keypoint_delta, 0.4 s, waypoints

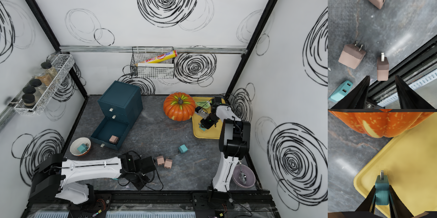R 268 829 549, -20 96 21, 74 1 67, 26. L -114 826 207, 9 100 4, 73 -4 -69, 54. Camera 887, 1 77 64, 100 -1 0

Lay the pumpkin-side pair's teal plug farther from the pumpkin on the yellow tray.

R498516505516501506478502472 L520521507479503496485498490
